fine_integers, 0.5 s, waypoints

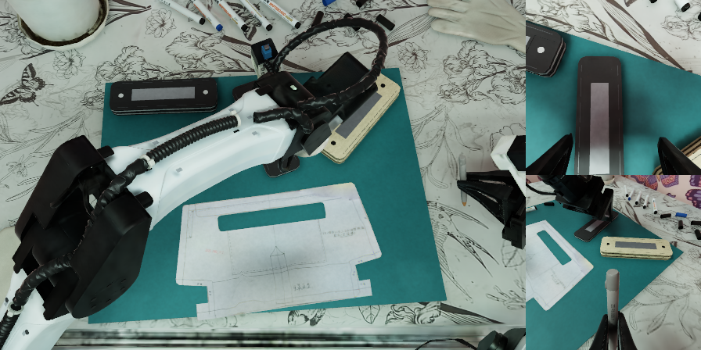R 248 -319 108, 57 68 -47, 77 -64 1, 8. L 395 -75 53, 57 10 -81, 28 -96 8, 77. Camera 23 -24 712, 39 -3 -92, -7 -100 0
24815,-31853,10799,-21479,-10130,-13010,766,39466,-7456,5321,-29421,-4659,-9573,7735

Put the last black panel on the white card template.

24815,-31855,10810,-21479,-10127,-13019,0,39363,-6482,4234,-29032,-4708,-9438,7810
